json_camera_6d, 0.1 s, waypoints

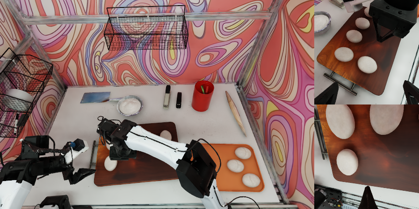R -144 221 771, -17 55 82, 98 5 17, 0. L -271 219 712, 66 10 74, 51 66 -55, 98. Camera 854, -4 -63 -78
{"right": {"position": [-0.144, 0.221, 0.771], "rotation": [-0.052, -0.834, 0.549, 0.983, 0.053, 0.173], "gripper": 0.000}, "left": {"position": [-0.271, 0.219, 0.712], "rotation": [0.546, -0.741, -0.391, 0.510, 0.664, -0.547], "gripper": 0.098}}

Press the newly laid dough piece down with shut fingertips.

{"right": {"position": [-0.198, 0.234, 0.795], "rotation": [-0.031, -0.831, 0.555, 0.986, 0.064, 0.152], "gripper": 0.000}, "left": {"position": [-0.276, 0.225, 0.669], "rotation": [0.329, -0.832, -0.446, 0.558, 0.553, -0.619], "gripper": 0.098}}
